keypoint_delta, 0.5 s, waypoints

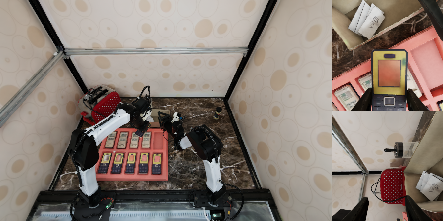R -37 746 577, -59 0 81, -1 100 0, 56. L -140 750 487, 10 97 24, 88 3 -48, 48. Camera 885, 0 77 64, 100 0 0

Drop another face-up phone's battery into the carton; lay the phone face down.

R463501475480496484481505484 L466483513505496486543499501
